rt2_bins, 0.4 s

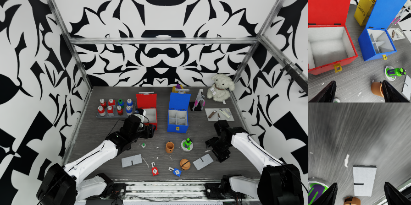R 179 -273 58, 1 7 -100, -89 -46 -4, 72. L 289 92 161, 63 -51 -59, -34 -86 39, 72. Camera -128 72 892, 63 -1 -78, -1 -100 1

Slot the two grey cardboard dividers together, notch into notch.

0 128 128 128 129 128 129 51 103 154 110 164 139 85 51
